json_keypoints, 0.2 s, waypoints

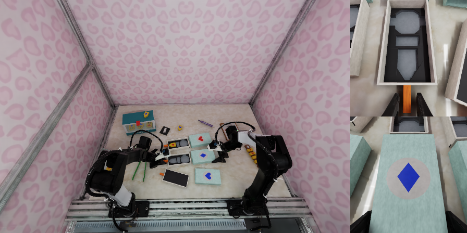R 286 -166 27, -8 70 -71, 99 12 0, 91. L 250 134 18, 8 -69 -72, -99 -12 0, 23. Camera -112 66 893, 64 0 -77, -1 -100 0
{"right": {"points": [296.4, -249.7, 111.8, 231.1, -172.2, 26.7, 341.5, -158.9, 26.8]}, "left": {"points": [240.0, 216.7, 103.8, 228.2, 131.0, 17.9, 271.0, 136.1, 17.7]}}

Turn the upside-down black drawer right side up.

{"right": {"points": [295.8, -249.6, 118.4, 229.7, -172.3, 33.5, 341.3, -158.8, 33.2]}, "left": {"points": [240.8, 216.5, 109.3, 228.6, 130.0, 24.1, 272.6, 135.2, 24.0]}}
